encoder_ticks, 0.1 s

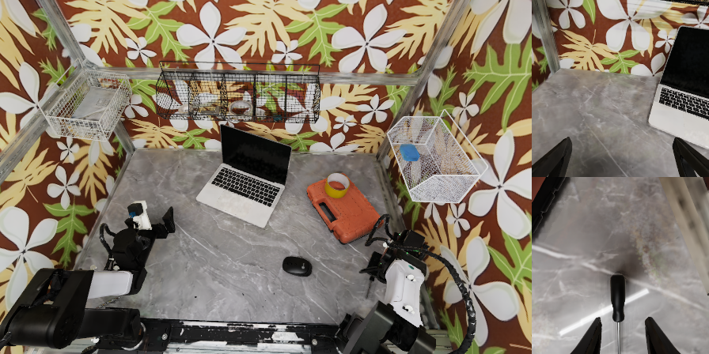R joints -36 67 35 -41 -3 -8, 192 -429 58, 26 -15 -95, -47 -88 1, 40. L joints -1 80 8 63 -3 -6, 345 298 130, 99 0 -16, 2 -99 11, 94. Camera -88 -75 888, 61 1 -79, 3 -100 0
1637,2809,2450,1587,2013,1961,40,2034,2956,2140,2767,2017,1976,94

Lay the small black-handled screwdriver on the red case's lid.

1629,2796,2430,1611,2000,1941,40,2034,2956,2140,2767,2017,1976,94
